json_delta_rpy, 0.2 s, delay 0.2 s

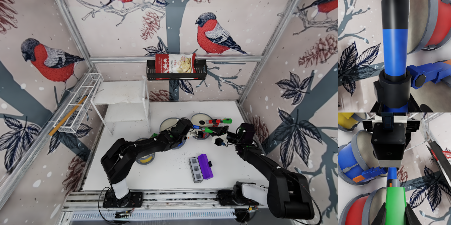R 309 -181 209, 54 82 -18, 49 -13 86, 24. L 363 -46 190, 79 -35 -50, -49 13 -86, 28. Camera -124 59 879, 65 -1 -76, -1 -100 0

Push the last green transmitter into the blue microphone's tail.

{"right": {"position": {"x": 0.0, "y": -0.1, "z": 0.3}, "rotation": {"roll": 0.0, "pitch": 0.3, "yaw": -0.2}, "grip": 0.00}, "left": {"position": {"x": -0.4, "y": -0.6, "z": 0.1}, "grip": 0.00}}
